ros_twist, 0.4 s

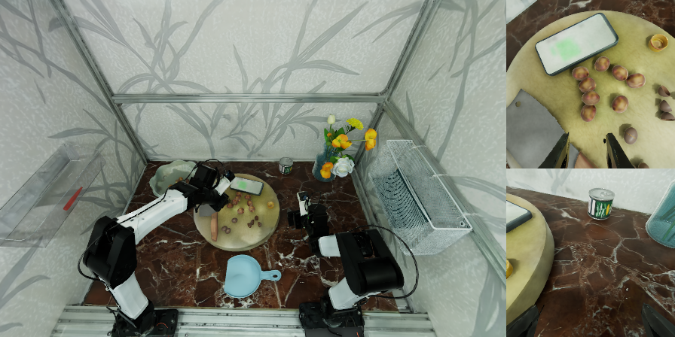R 375 -261 77, 87 12 -47, 18 -98 8, 97. L 394 51 145, 44 -39 -81, -72 -70 -6, 35. Camera -112 -62 888, 67 -1 -75, -3 -100 -2

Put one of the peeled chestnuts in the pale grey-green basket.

right_twist: {linear: {x: 0.000, y: 0.000, z: 0.000}, angular: {x: 0.00, y: 0.00, z: 0.00}}
right_gripper: {position: 0.097}
left_twist: {linear: {x: 0.001, y: -0.065, z: -0.029}, angular: {x: 0.06, y: 0.13, z: -0.25}}
left_gripper: {position: 0.034}
